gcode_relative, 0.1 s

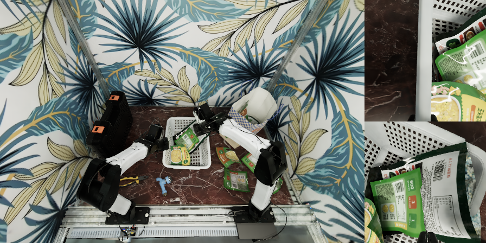R 400 -53 175, 46 17 -87, 38 -92 2, 0. L 347 140 98, 49 -32 -81, -1 -93 36, 11. Camera -103 64 880, 62 -2 -78, -1 -100 2

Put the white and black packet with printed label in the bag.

T1 G91 G1 X-7.4 Y0.6 Z-1.7 A0.0 B-0.6 C-2.5 S0.4
T2 G91 G1 X0.0 Y0.0 Z0.0 A0.0 B0.0 C0.0 S0.0
